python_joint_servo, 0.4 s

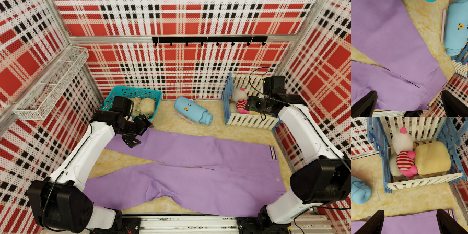R joints -1 98 97 -49 10 12, 462 -341 256, 64 -18 -75, -28 -96 -1, 71. L joints -9 86 80 -59 19 -53, 339 195 207, 33 -40 -85, 55 -65 52, 89. Camera -50 55 797, 64 0 -77, -1 -100 0
right.servo_j([-0.011, 1.710, 1.701, -0.851, 0.169, 0.203])
right.gripper.move(0.071)
left.servo_j([-0.163, 1.507, 1.400, -1.033, 0.338, -0.922])
left.gripper.move(0.089)

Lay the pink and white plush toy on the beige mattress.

right.servo_j([0.000, 1.662, 1.684, -0.880, 0.190, 0.224])
